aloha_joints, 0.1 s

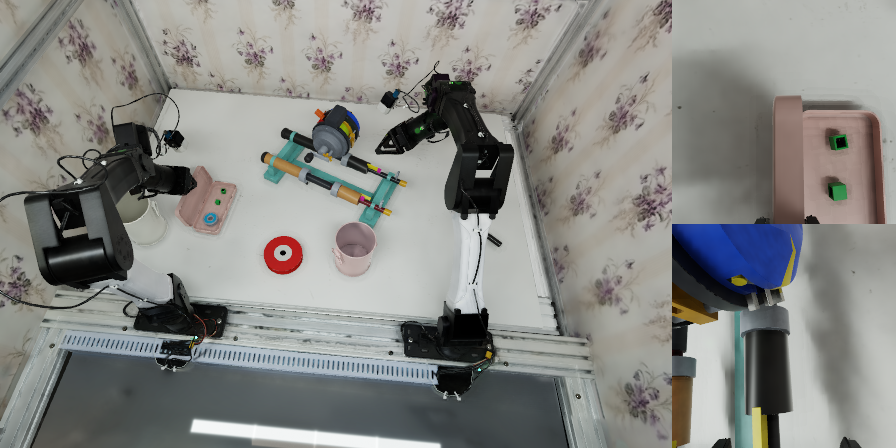R joints 6 140 128 -73 -44 -45, 474 -133 113, 0 71 -70, 80 -42 -43, 47. L joints 20 84 49 -30 21 18, 325 357 84, 50 -20 -84, -11 -98 17, 14. Camera -188 -47 839, 50 3 -87, 9 -100 2
[0.347, 1.461, 0.848, -0.517, 0.371, 0.321, 0.16, 0.096, 2.439, 2.236, -1.280, -0.772, -0.781, 0.55]

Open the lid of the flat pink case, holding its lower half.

[0.345, 1.467, 0.844, -0.526, 0.371, 0.318, 0.00, 0.115, 2.450, 2.141, -1.203, -0.880, -0.796, 0.54]
